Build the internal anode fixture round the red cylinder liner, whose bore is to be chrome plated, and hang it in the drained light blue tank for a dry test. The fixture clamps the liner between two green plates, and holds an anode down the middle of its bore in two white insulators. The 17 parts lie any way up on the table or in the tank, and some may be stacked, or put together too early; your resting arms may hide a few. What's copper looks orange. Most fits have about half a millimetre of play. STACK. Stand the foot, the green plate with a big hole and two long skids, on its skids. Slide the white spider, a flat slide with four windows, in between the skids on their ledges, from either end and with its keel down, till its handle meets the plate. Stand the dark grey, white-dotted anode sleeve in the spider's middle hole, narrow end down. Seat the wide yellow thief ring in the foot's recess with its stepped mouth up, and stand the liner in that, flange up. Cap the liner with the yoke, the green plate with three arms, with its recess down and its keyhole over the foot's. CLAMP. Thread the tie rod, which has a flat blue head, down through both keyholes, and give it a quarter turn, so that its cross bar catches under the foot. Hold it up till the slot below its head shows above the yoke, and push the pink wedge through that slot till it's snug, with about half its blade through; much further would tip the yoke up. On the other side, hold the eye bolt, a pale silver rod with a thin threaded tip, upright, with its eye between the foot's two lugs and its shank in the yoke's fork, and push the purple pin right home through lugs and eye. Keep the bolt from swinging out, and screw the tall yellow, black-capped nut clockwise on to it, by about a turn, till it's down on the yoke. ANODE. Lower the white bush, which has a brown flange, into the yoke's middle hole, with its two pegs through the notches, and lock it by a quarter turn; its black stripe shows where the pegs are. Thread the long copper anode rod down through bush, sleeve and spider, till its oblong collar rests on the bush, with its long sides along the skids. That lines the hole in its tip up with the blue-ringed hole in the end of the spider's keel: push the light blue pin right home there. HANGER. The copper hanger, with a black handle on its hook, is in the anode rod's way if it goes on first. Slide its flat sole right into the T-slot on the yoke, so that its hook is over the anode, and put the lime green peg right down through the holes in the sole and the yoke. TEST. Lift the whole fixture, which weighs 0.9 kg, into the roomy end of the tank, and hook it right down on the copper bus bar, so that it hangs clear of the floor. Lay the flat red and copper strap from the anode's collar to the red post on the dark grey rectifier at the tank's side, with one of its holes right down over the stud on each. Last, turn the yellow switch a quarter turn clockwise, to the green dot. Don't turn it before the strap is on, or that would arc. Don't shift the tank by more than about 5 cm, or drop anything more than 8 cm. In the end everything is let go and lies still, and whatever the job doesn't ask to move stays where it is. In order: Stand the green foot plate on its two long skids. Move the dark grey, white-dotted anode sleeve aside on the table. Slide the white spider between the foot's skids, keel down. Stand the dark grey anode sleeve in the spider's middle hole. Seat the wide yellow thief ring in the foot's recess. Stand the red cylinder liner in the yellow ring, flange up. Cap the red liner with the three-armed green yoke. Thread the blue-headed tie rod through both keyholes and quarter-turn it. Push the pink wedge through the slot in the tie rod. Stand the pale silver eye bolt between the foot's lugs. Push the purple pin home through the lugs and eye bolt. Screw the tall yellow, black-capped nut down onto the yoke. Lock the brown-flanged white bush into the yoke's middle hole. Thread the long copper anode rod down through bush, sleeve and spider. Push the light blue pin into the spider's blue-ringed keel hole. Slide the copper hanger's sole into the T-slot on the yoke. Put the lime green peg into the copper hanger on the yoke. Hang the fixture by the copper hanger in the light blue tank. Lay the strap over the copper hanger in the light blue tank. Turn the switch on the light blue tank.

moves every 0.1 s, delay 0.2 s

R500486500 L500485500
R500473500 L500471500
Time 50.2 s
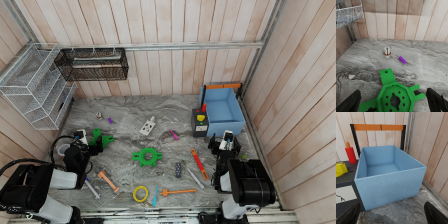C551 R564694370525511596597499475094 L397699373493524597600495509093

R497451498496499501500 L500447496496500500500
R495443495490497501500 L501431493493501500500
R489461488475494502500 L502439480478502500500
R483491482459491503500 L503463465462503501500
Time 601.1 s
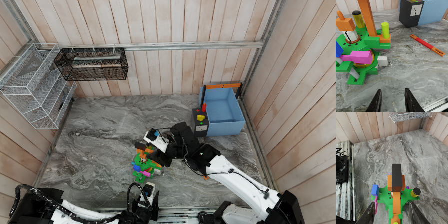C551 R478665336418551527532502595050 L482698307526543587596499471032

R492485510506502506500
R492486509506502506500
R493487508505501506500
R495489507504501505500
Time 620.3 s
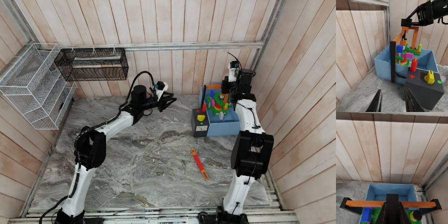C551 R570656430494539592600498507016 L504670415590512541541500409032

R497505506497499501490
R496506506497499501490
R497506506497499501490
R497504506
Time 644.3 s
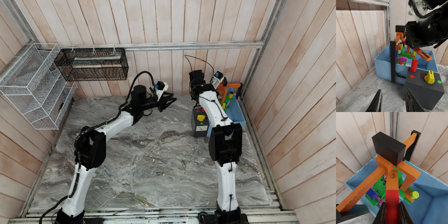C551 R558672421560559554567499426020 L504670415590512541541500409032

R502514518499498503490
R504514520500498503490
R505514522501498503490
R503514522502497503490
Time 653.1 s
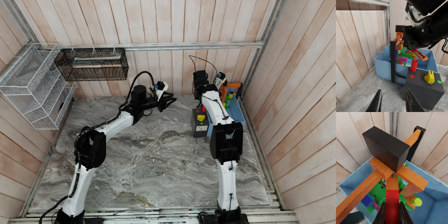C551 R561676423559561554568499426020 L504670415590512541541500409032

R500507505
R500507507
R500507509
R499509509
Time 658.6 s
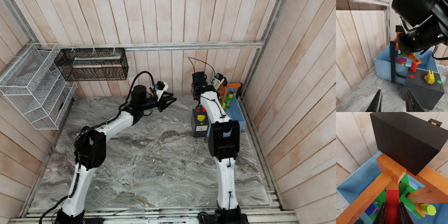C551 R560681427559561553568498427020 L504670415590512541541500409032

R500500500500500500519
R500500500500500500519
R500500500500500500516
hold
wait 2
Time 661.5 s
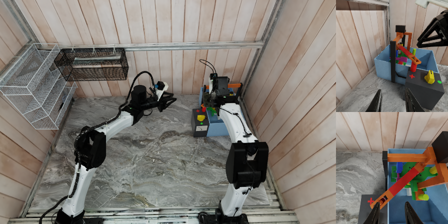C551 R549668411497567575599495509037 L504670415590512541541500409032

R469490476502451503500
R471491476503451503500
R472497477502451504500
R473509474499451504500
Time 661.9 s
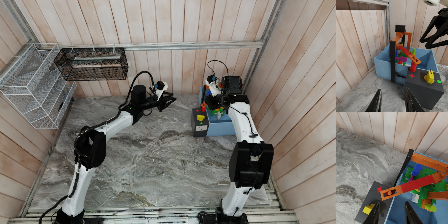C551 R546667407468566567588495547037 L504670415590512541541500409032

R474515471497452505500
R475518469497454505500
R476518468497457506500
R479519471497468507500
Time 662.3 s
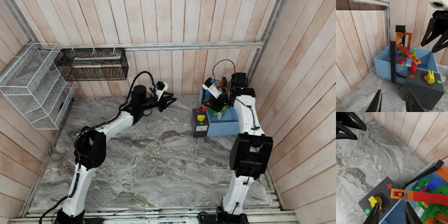C551 R543670404445568548561493579037 L504670415590512541541500409032

R482519474497478508500
R485517478497487509500
R488517484497492509500
R490510489497495508500
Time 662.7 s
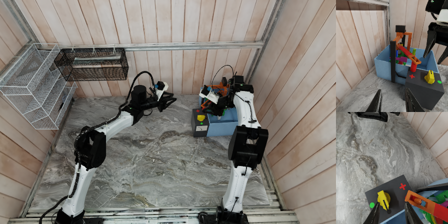C551 R540677399434569530536494593037 L504670415590512541541500409032

R491501493499497508500
R491496495500497508500
R491496494499498508500
R491495493498498508500
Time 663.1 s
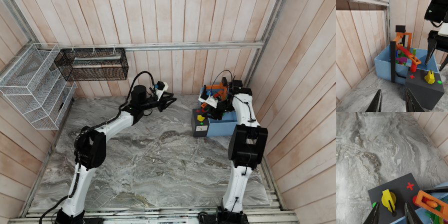C551 R540682398433569527533495594037 L504670415590512541541500409032

R491495492497498509500
R492494493498498508500
R493496494498498506500
R495498495498499504500
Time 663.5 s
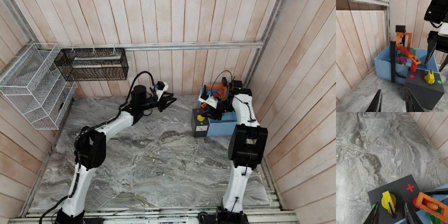C551 R539681398431567527532495595037 L504670415590512541541500409032

R497499497
R498500498
hold
hold
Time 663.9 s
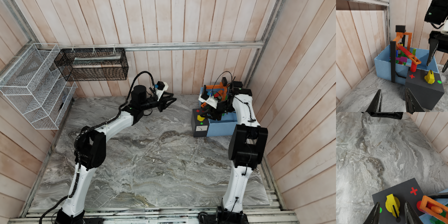C551 R537681396428564525531498595037 L504670415590512541541500409032

hold
R501511502
R501521503
R501524504
R502522506
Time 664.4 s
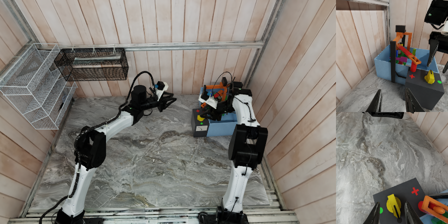C551 R537682396427564524531500595037 L504670415590512541541500409032

R502517508503500499500
R502516507
R502512507
R502509506
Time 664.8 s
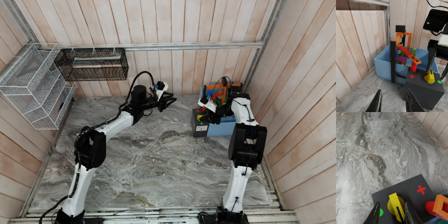C551 R537688395427564524531500595037 L504670415590512541541500409032

R502506506
R501505505
R501505504
R501505503
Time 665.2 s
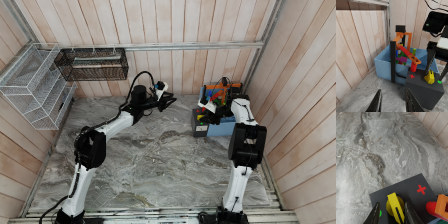C551 R537689396427564524531499595037 L504670415590512541541500409032

R501504502
R501502501
hold
hold
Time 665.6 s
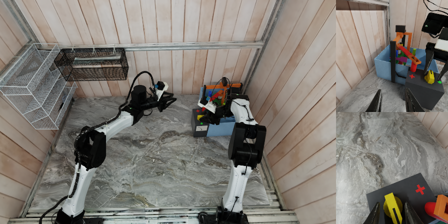C551 R537690397427564525531499595037 L504670415590512541541500409032

hold
R500500500500500499464
R500500500500500499464
R500500499499500500484
R500500499499500499490
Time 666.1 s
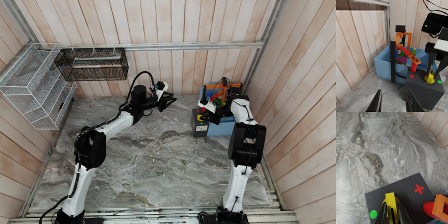C551 R538690397428564525531498595015 L504670415590512541541500409032

R500500500500500499490
R500500500500500499490
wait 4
R501500500500506499490
R501500501500513499490
R501500500499519499490
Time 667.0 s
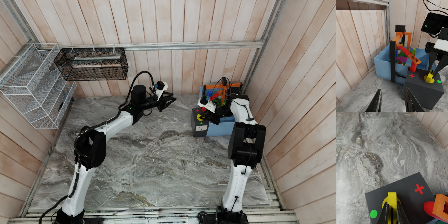C551 R538690397428564525532498595012 L504670415590512541541500409032

R503499502500521499490
R503499502499522499490
R503498502499522499490
R503498502499523499490
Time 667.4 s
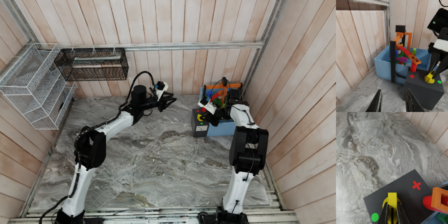C551 R538690397432564537547499588012 L504670415590512541541500409032

R503498501499524499490
R503498501499525499490
R503498501499525499490
R503498501499525500490
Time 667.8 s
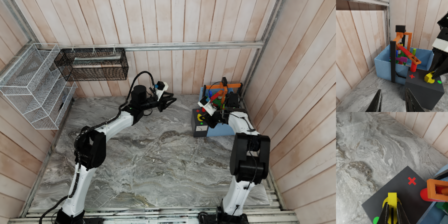C551 R538690397441564550563499577012 L504670415590512541541500409032

R503498501499525500490
R503498500498525500490
R503498501498526500490
R503499500499526500490
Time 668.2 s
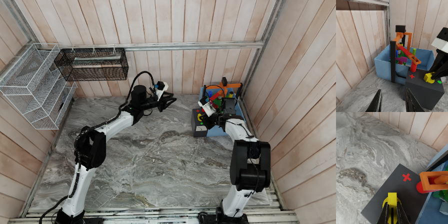C551 R538690397453564561578499562012 L504670415590512541541500409032

R503499500499526500490
R503499500500526500490
R503499500500526500490
R503499500500526501490
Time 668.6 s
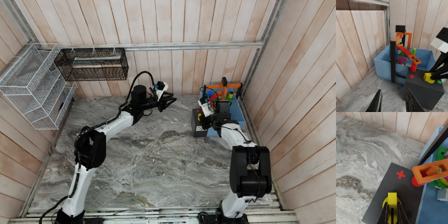C551 R538690397467565569590499544012 L504670415590512541541500409032

R503500500500525501490
R503500500501525501490
R503500500501525501490
R503500500501519500490
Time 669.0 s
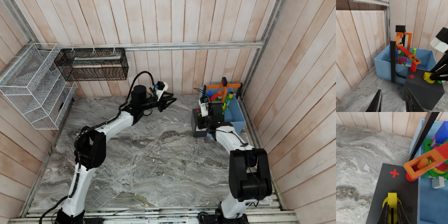C551 R538690397484566574597499522012 L504670415590512541541500409032

R503500500502512500490
R502500500501507500490
R502500500501504500490
R501500500501503500490
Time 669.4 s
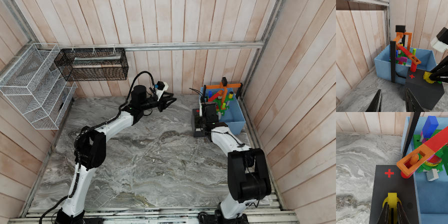C551 R538690397495566575600499507012 L504670415590512541541500409032

R501500500501503500490
R501500500501503500490
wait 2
R502500500501503500526
R502500500501502500526
R501500500501502500520
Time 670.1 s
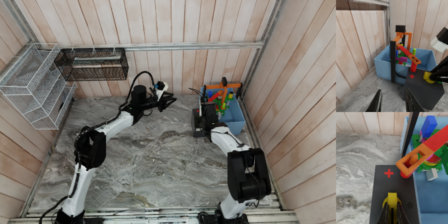C551 R538690397496566575600499506014 L504670415590512541541500409032

R500495504503500501500
R499492505504500501500
R499492505504499501500
R499493505503499501500
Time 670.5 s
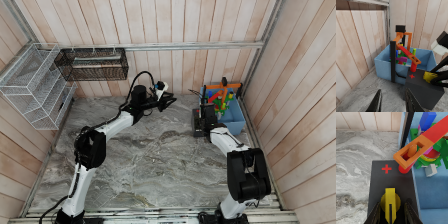C551 R539692396499567574600498503036 L504670415590512541541500409032

R499494504503499501500
R499495503
R499496502
R499491498
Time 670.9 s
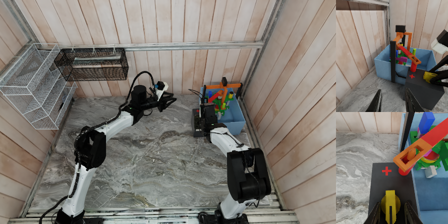C551 R538691396499566575600499503036 L504670415590512541541500409032

R499486495
R499481492499498500500
R500476490
R500471489
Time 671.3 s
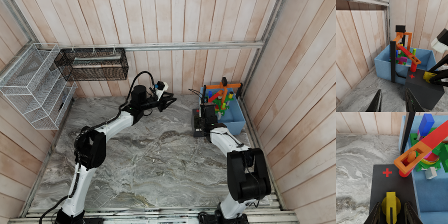C551 R538691396498566576600499503036 L504670415590512541541500409032

R500469488500499500500
R501471485499499500500
R501473483498499499500
R501473476496499499500
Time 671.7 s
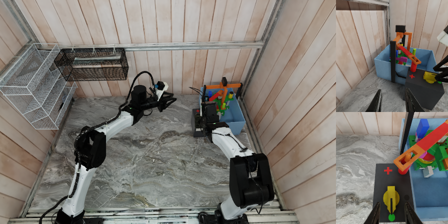C551 R538686394498566575600499504036 L504670415590512541541500409032

R501472470495499499500
R502467458493500499500
R502463449492500500500
R503463444490501500500
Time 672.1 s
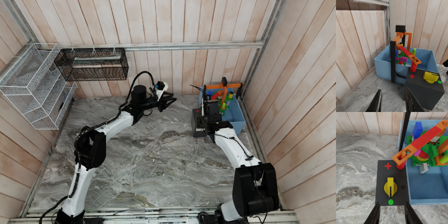C551 R539679388498568573600499504036 L504670415590512541541500409032

R505467443489502500500
R505476449489503499500
R506485453488503498500
R505494466490502498500
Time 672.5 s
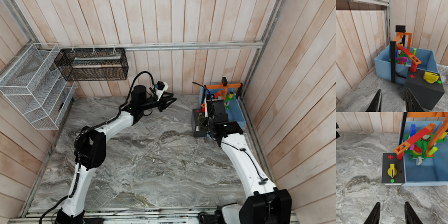C551 R539666375496571570600500505036 L504670415590512541541500409032

R505498477493502498500
R504499486495502499500
R504497490497502499500
R503495492
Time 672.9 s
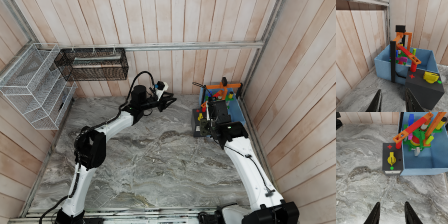C551 R540665367497576565600500504036 L504670415590512541541500409032

R503494493
R502494495
R502496496
R501498498
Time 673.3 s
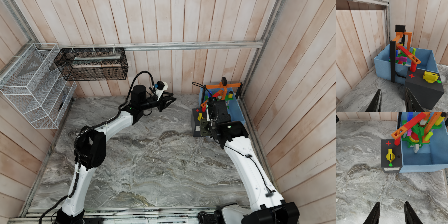C551 R540664365499577563600500503036 L504670415590512541541500409032

hold
hold
hold
hold
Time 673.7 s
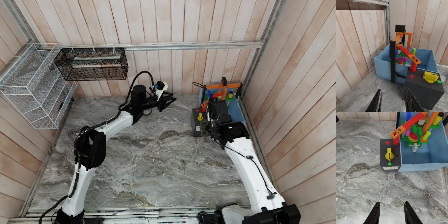C551 R541664364499578563600499502036 L504670415590512541541500409032

hold
hold
hold
hold
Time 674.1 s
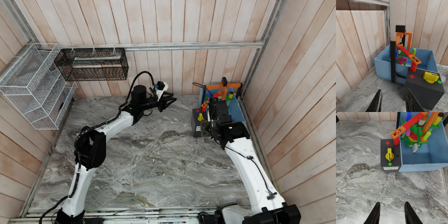C551 R541664364499578563600499502036 L504670415590512541541500409032

hold
hold
hold
hold
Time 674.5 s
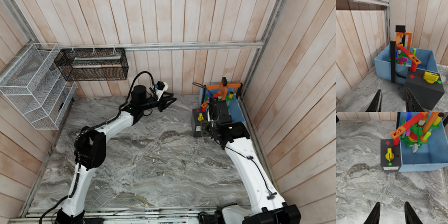C551 R541664364499578563600499502036 L504670415590512541541500409032

hold
hold
hold
hold
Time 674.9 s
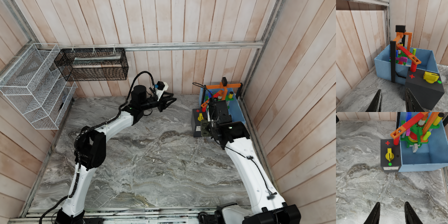C551 R541664364499578563600499502036 L504670415590512541541500409032

done
